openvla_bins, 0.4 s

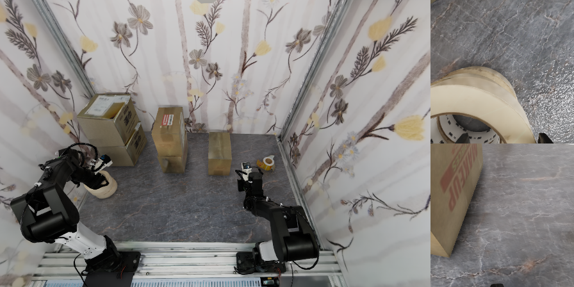R 150 172 924, -12 -32 94, 99 -15 8, 0. L -552 185 848, 13 41 90, 87 39 -31, 49. Camera 883, 3 -67 -75

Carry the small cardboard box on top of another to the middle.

90 103 89 132 113 101 0 145 86 98 149 133 130 135
